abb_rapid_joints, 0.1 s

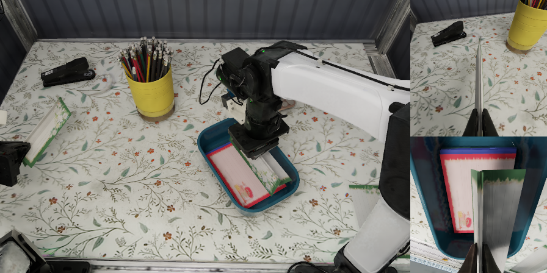R joints 36 96 76 -70 1 6, 238 -129 121, -1 -1 -100, 51 -86 1, 6. L joints 45 45 24 -28 48 41, 234 359 143, 83 -23 -50, -26 -97 1, 4. Camera -129 -41 704, 57 3 -82, 2 -100 -2
T_ROB_R: MoveAbsJ [35.9,96.2,75.8,-70.0,1.0,6.0], vmax, fine, tool0;
T_ROB_R: g_MoveTo 5.7;
T_ROB_L: MoveAbsJ [44.8,44.7,23.8,-28.3,48.3,40.5], vmax, fine, tool0;
T_ROB_L: g_MoveTo 3.7;

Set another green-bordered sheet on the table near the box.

T_ROB_R: MoveAbsJ [33.6,95.3,77.2,-72.3,1.0,4.6], vmax, fine, tool0;
T_ROB_R: g_MoveTo 0.0;
T_ROB_L: g_MoveTo 0.0;
